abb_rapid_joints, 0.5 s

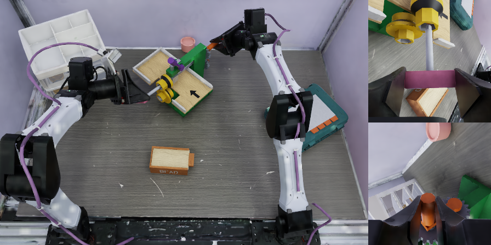R joints 9 144 139 -35 -19 67, 626 -119 171, 67 45 -60, -42 -43 -80, 18. L joints -5 95 64 -6 53 -17, 386 128 192, 41 -84 -35, -48 -53 70, 64. Camera -153 4 980, 49 -1 -87, -1 -100 0
T_ROB_R: MoveAbsJ [8.8,143.8,139.1,-34.6,-19.5,67.0], vmax, fine, tool0;
T_ROB_R: g_MoveTo 17.7;
T_ROB_L: MoveAbsJ [-4.8,95.0,64.0,-5.6,53.2,-17.3], vmax, fine, tool0;
T_ROB_L: g_MoveTo 63.7;

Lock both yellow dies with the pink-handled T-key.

T_ROB_R: g_MoveTo 3.1;
T_ROB_L: MoveAbsJ [-5.7,96.6,65.5,-4.9,52.6,-18.2], vmax, fine, tool0;
T_ROB_L: g_MoveTo 50.5;
